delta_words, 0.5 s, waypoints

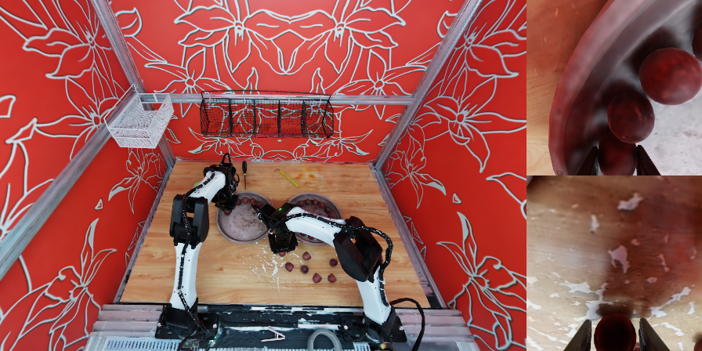R 80 842 341, 3 100 -9, 98 -1 19, 37. L -160 836 531, -1 100 -1, 95 0 -31, 32. Camera 861, 0 75 66, 100 -1 0

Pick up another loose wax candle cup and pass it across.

R up 12 tipaway 1 tipleft 1 close 13 L up 13 away 1 tipaway 1 open 7
